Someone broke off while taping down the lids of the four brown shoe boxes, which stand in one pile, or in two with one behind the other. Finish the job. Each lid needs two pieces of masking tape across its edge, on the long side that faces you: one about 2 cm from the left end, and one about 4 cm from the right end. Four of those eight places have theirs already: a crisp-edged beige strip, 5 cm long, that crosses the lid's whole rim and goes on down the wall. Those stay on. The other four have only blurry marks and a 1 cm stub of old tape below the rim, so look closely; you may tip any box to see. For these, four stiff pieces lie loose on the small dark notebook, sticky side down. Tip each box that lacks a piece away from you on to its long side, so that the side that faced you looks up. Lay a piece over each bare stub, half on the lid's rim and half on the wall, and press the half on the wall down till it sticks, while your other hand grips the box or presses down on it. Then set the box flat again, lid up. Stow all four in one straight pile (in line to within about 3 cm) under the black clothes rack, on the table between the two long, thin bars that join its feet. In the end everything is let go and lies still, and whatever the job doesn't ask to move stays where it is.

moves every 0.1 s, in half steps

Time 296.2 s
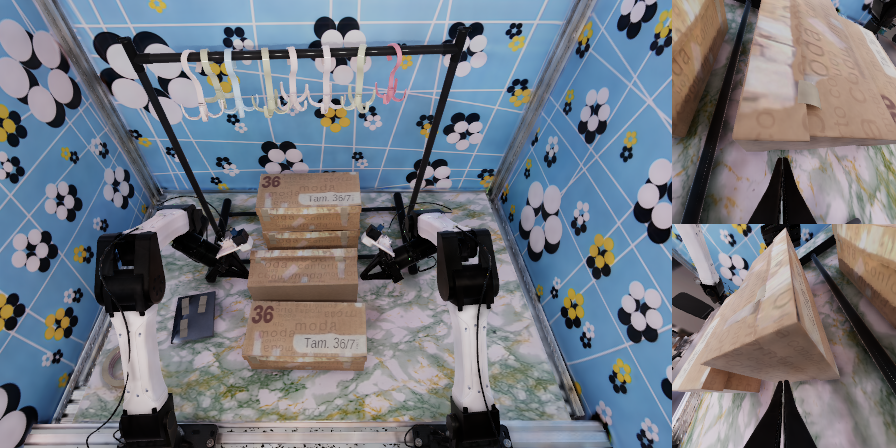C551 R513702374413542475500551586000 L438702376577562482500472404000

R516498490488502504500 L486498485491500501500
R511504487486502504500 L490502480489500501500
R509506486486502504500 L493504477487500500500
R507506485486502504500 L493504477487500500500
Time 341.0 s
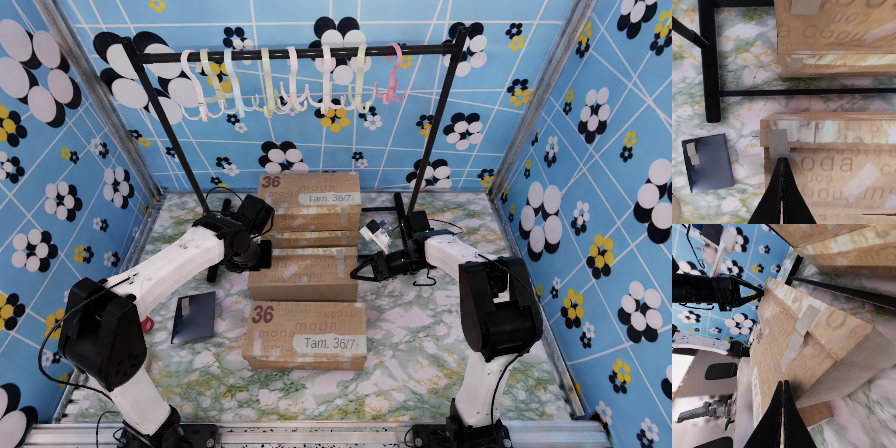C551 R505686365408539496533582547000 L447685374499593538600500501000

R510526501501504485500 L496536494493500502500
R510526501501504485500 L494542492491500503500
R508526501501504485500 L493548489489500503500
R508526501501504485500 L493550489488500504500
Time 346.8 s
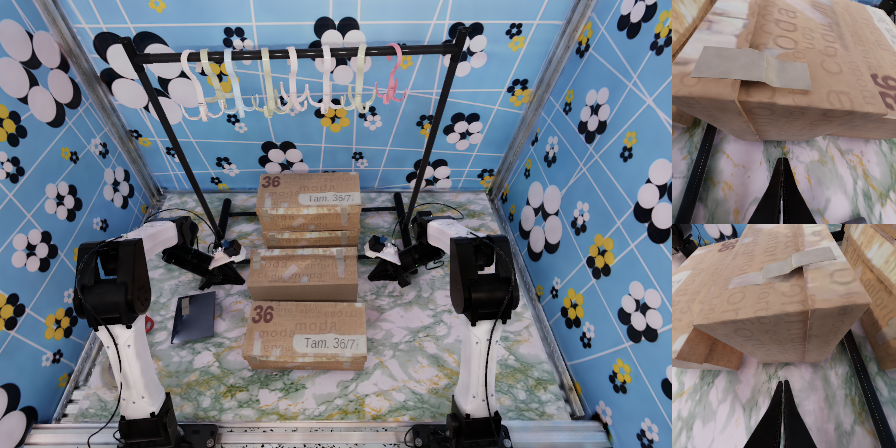C551 R518704374420559489498516599000 L435703371576564492503485401000

R497492501
R498494499
R500496500
hold
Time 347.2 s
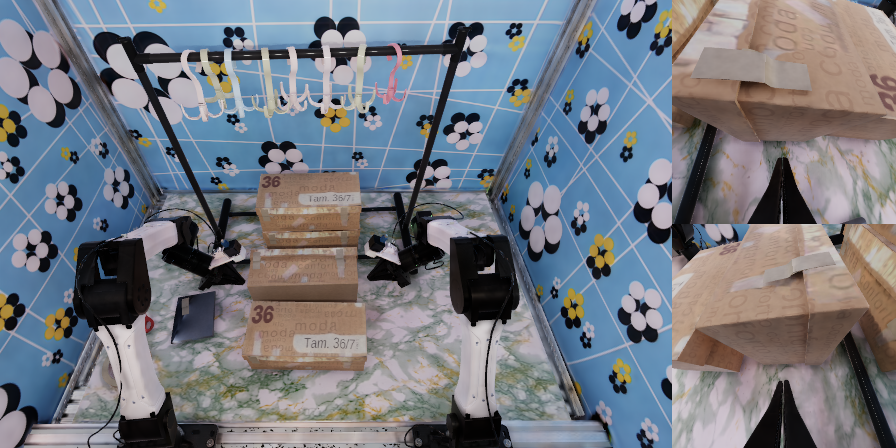C551 R518704374419558489498516599000 L435703371576564492503485401000

hold
R484498503 L512500502
R469498504 L524500504501498503500
R457498503 L535500503
R456498500 L542498501
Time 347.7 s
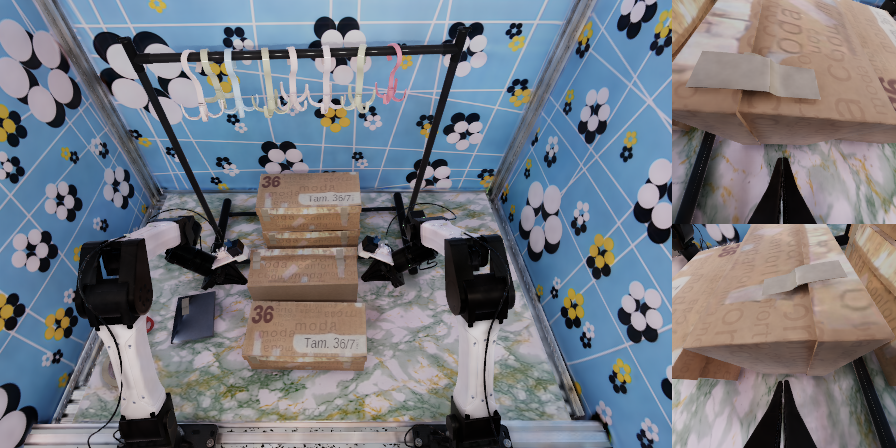C551 R513704373420558487496516599000 L438704372576564492503484401000

R470496503 L539494498
R479492506 L529490501
R477480505506500506500 L532478500504500493500
R468470502506496513500 L540468499507502485500
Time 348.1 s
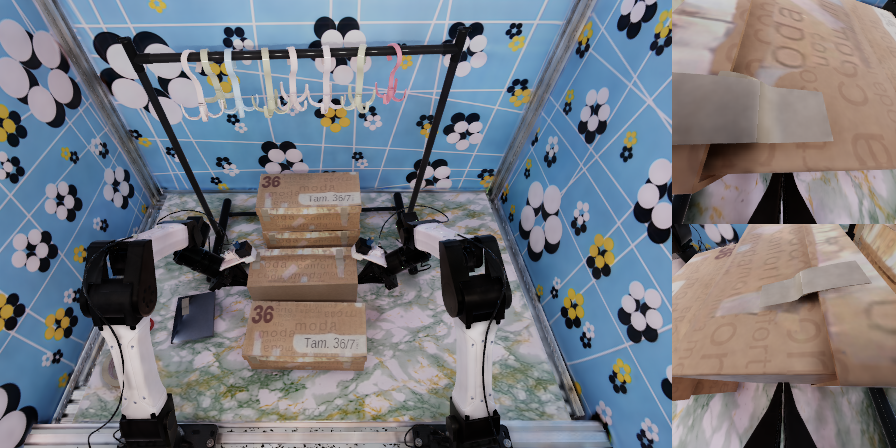C551 R510705372420558487497518598000 L441705371576565491503483402000

R451460494508492520500 L552456494505506478500
R437448487508488528500 L571446490506508470500
R437434487507488530500 L570432492506508468500
R436420489507488530500 L570418492507506466500
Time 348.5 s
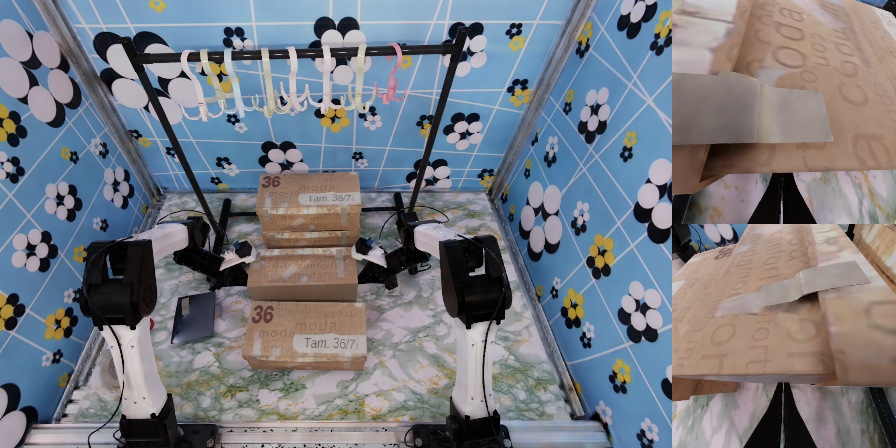C551 R510705372420558488498518598000 L441705371576565491503483402000

R435390491515486532500 L570388494513508466500
R434362495523486533500 L571362496520508466500
R434370495521486532500 L571370496518508466500
R435392493517486531500 L571392496516508465500
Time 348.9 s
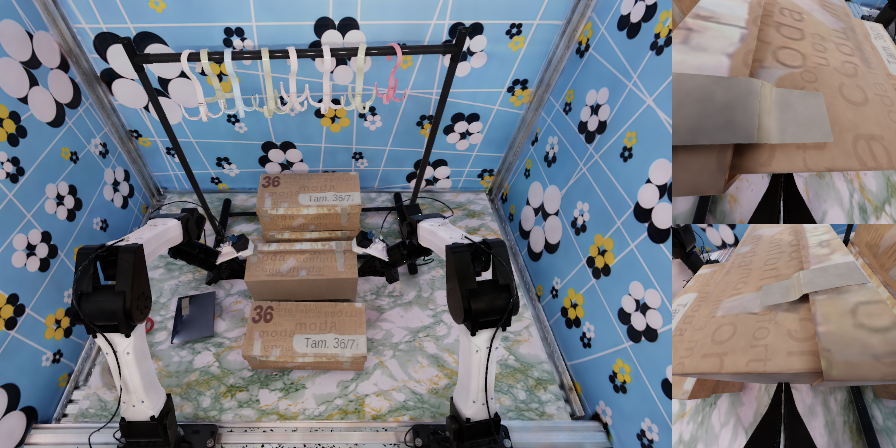C551 R510696373419558491497511599000 L441697372576565495503489401000

R436422489509486530500 L573422490508508465500
R437438486505486529500 L571436488503510465500
R437440486505486529500 L572436486503510465500
R437440486505486529500 L571436488503510465500
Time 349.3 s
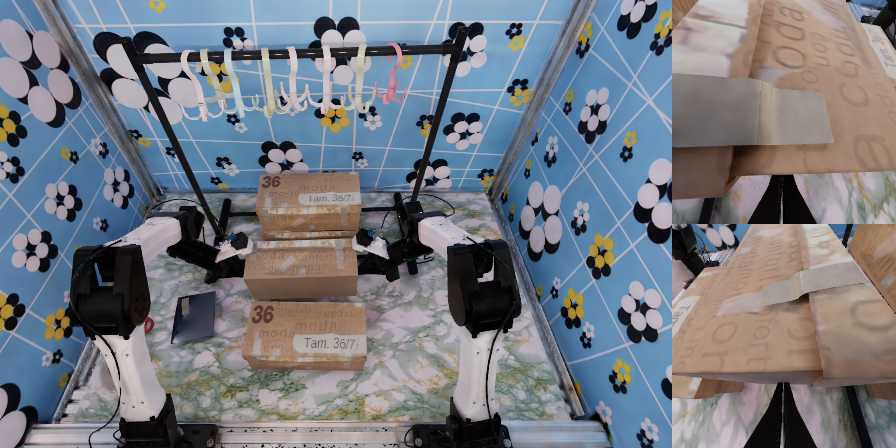C551 R510695373419558492497511599000 L441696372576565495503489401000

R437440486505486529500 L573436489505508466500
R437440486505486529500 L573436489505508466500
R437434486513484530500 L573424490514510465500
R439428488522484528500 L575412491524510466500
R439402488537484529500 L575386489537512466500
R437378486547482528500 L575364489549512466500
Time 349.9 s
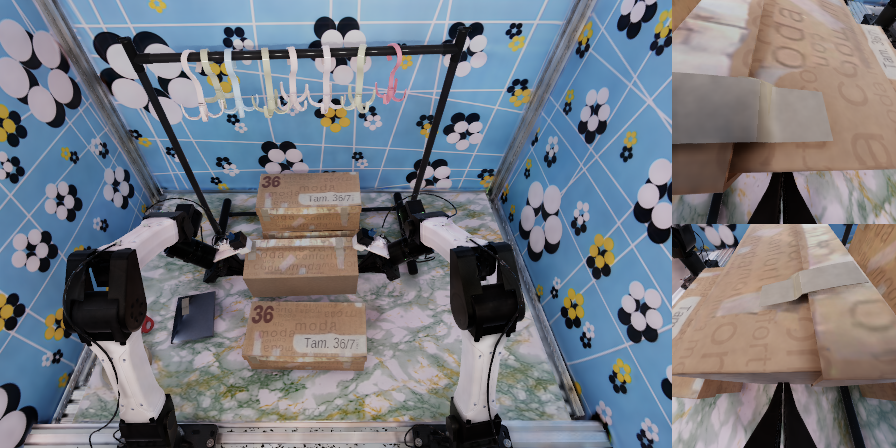C551 R510691373419558496497504600000 L441691372576565501504497400000

R437362487556480529500 L575350489556514466500
R437388487544480525500 L575378489541516465500
R437394486544478525500 L576382487540518467500
R435394485545478523500 L577384485540520467500
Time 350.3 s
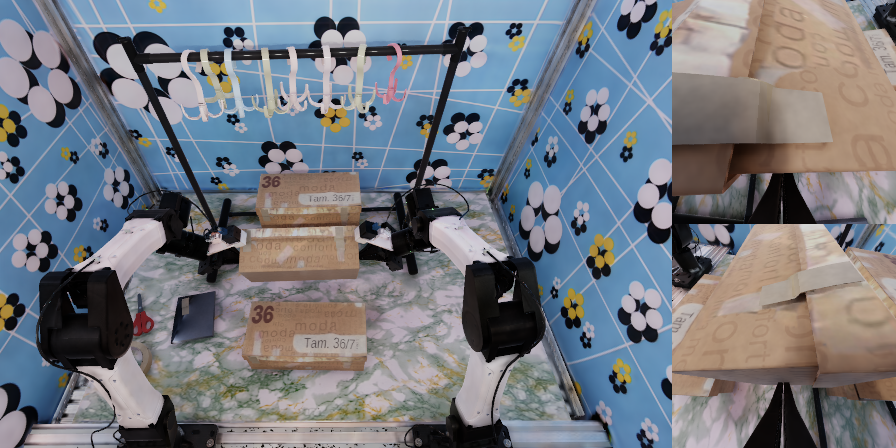C551 R510679375417556507497485599000 L441679374575564514504517402000

R435380485554476522500 L577366483549522468500
R435392485546476521500 L576378481542522468500
R436384489550474521500 L577374483544524468500
R435378493552474521500 L580372488547526471500
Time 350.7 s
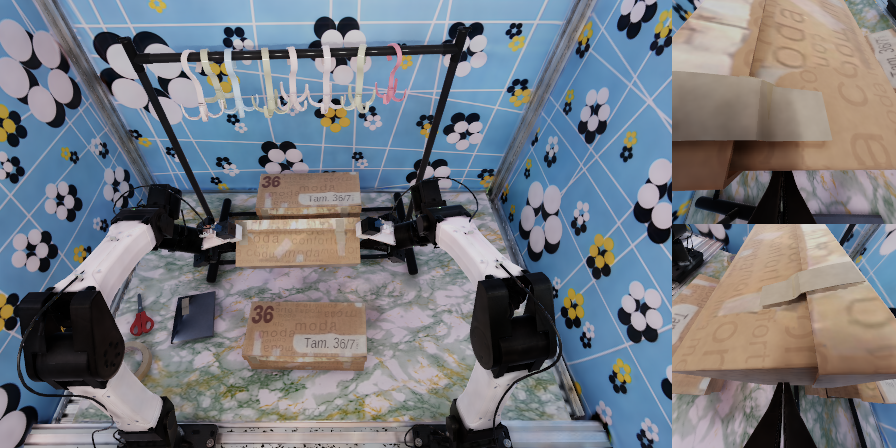C551 R510669376417554515497468595000 L441669375575561525504533406000

R439364505561476520500 L577356498557526475500
R439374501554476520500 L576368494549526474500
R442366508559478518500 L571358501556526478500
R446368516561478518500 L573360507558526479500
